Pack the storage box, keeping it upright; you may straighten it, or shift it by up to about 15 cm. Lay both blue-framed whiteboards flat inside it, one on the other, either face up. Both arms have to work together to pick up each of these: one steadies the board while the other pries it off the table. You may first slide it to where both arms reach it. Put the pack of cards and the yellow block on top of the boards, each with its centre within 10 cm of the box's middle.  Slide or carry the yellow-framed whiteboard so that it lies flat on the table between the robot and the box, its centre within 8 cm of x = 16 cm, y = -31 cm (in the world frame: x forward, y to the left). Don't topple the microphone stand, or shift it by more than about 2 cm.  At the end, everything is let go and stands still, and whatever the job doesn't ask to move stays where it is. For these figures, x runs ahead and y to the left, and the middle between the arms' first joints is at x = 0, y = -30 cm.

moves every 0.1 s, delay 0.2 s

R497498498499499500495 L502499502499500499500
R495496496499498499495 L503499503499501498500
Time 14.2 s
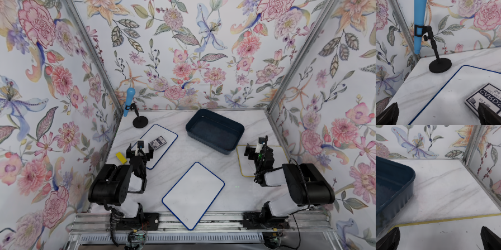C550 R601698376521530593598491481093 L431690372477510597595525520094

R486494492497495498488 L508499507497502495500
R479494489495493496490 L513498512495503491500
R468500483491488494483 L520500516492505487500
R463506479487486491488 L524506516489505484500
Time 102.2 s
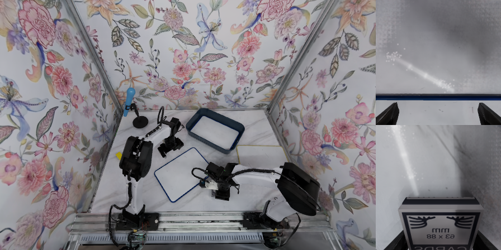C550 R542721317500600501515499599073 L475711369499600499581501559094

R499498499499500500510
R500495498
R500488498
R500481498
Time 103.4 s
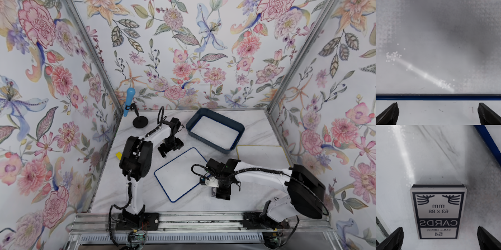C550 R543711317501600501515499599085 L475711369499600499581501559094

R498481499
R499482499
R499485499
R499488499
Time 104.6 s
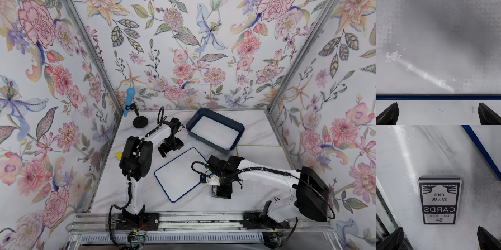C550 R542705316500600501515499599085 L475711369499600499581501559094

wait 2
R498499501501500500496 L500503500
R498497501 L501506500
R495494503502497500485 L501511500
R493492503503494500487 L501516500
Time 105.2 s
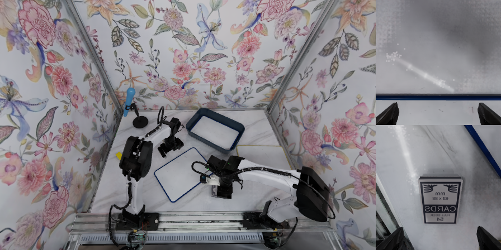C550 R542705317499600501515499599080 L475711369499600499581501559094

R487491504504489501477 L501521499
R484493505506485500483 L500524498
R480497506508480500476 L501521498
R476501507509477500484 L501518499
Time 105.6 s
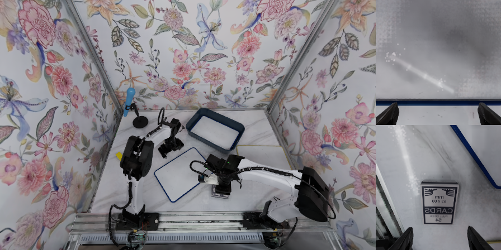C550 R537701317495600504506496600051 L475716369499600499581501559094

R473507509510475500480 L501514499
R468509511511475501487 L501513499
R465512511513474502483 L501512498
R463513510513474502489 L500512498
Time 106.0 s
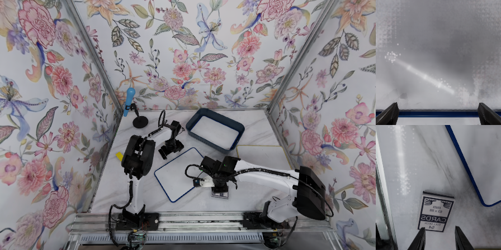C550 R530702318493599510483489598025 L475719370500600500581500559094

R462517509514474502487 L500510497
R462521508514474502492 L500509496
R465525508514477503493 L500507496
R470527507512480503500 L500507496
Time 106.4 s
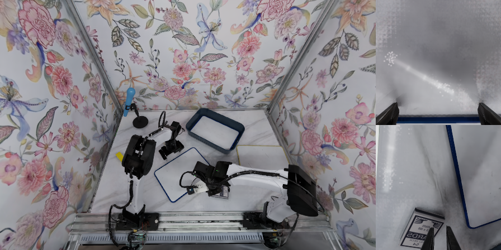C550 R521705318489598517462481590009 L475720370500600500581500559094

R481525506509486501500 L500506496
R488525505507490500496 L500506496
R491524504506492500500 L500505497
R494524502505494499500 L500504498
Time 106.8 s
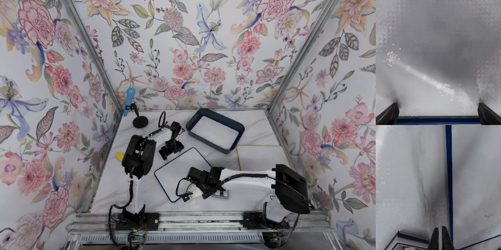C550 R513711319482596522449472581000 L475721370500600500581501559094

R497520502504495499500 L500504498
R499519502503497499500 L500504498
R501518502503498499500 L500503498
R501519502503498498500 L500503498
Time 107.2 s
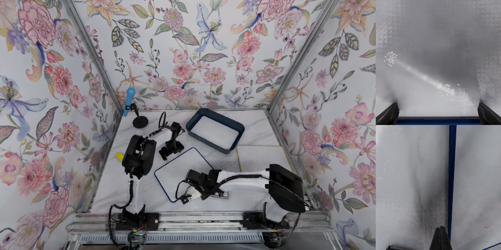C550 R512714319481595523446470579000 L475721370499600500581501558094

R503520501502499497500 L500503498
R502519501502499498500 L500503498
R503519500502499498500 L500503498
R504518500502499498500 L500503498
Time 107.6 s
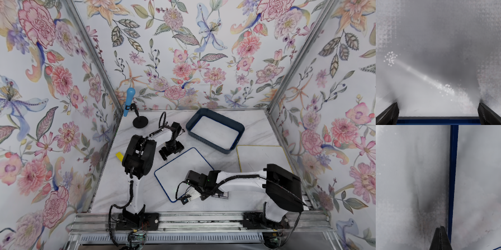C550 R511716319481595524446469579000 L475721370499600500581501558094

R503516501502499498500 L500503498
R503514501502499498500 L500503498
R503512501502499498500 L500503498
R504512500502499497500 L500503498
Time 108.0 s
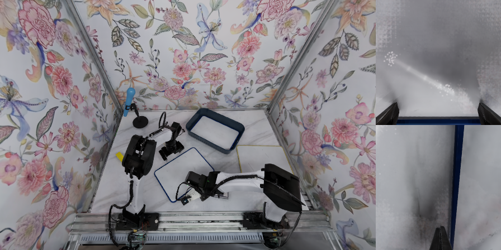C550 R511718319480595524446469578000 L475721370499600500581501558094

R505512500502499497500 L500503498
R505512500502499497500 L500503498
R505511500501499497500 L500503498
R502506501 L500503498
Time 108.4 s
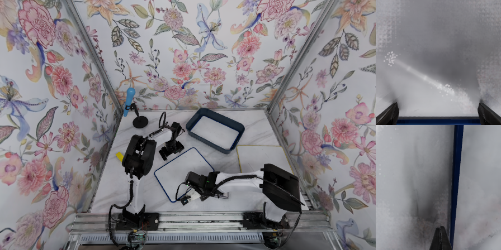C550 R512720319481595525446469578000 L475721370499600500581501558094

R500502501 L500503498
L500503498
R501502500 L500503498
R501502500 L500503498
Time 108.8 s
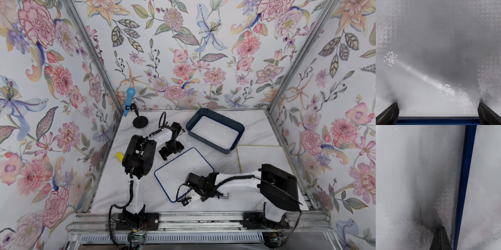C550 R512720319482595526445468577000 L475721370499600500581501558094

R501502499 L500503498
R501502499 L500503498
R501502499 L500503498
R501502499 L500503498
R501502499 L500503498
R501502500 L500503498
R500501500 L500501498
L501498498
R500501501 L505498493
R500501501 L509498487
L512498482
L515498477
L515498476498498498500
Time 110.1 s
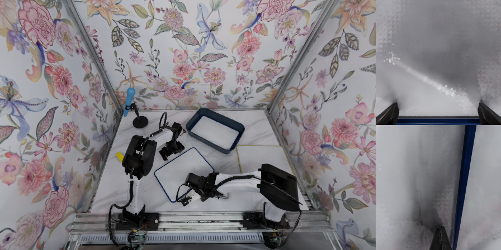C550 R512720319482595526445468577000 L477721368497600502582501558094

L515498475498498498500
L511498478495498497500
L507499481493499497500
L507500484492499495500
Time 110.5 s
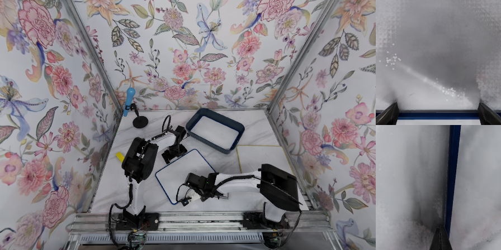C550 R512720319482595526445468577000 L480721364496600504582501557094

R499501501 L507501485493499495500
R494498506501500502500 L508504483492499495500
R489495511503501504500 L508507481491499494500
R479487519508502509500 L511509476488499493500
R471480527512503513500 L513511470486499493500
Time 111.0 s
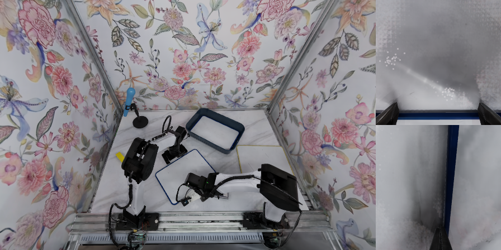C550 R512720319482595526445468577000 L480721364496600504582501557094

R467472529516504517500 L512510469486499493500
R463464531519505521500 L511508469485499493500
R465461530521505523500 L511508469486499493500
R466457529522505525500 L512509469486499493500
R467453528522505526500 L512509469486499493500
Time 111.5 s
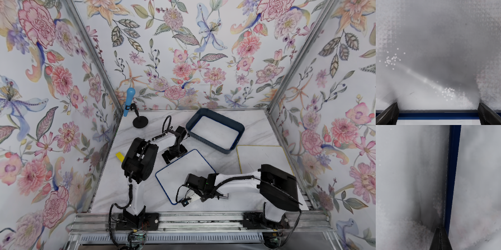C550 R512720319481594529444466575000 L480721364496600504582501557094

R468449527522506526500 L511509469485499493500
R470446526523506526500 L512509469485499493500
R471442525523506526500 L512509469485499493500
R473441524523505527500 L511509469485499493500
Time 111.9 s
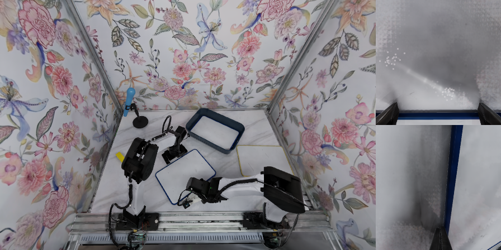C550 R512719319476590537446456571000 L480721364496600504582501557094

R474442523523505526500 L512509469485499493500
R476443522523505526514 L512509469486500493500
R478444521523505525506 L512509469485500493500
R479445520522505525505 L512509469485500493500
